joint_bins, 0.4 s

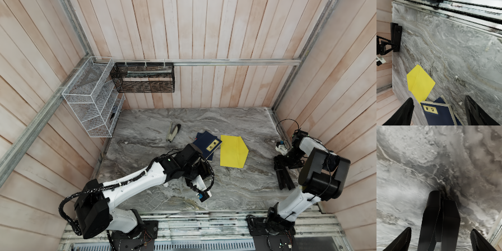R joints -28 100 65 -55 0 -31, 263 -447 36, -2 0 -100, 5 -100 0, 76. L joints -53 79 60 -34 21 102, 166 -19 158, 3 -65 -76, -29 72 -63, 66. Camera -126 63 876, 64 -1 -77, -2 -100 -1

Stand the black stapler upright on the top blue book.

128 131 123 136 128 128 207 128 128 128 128 128 128 180
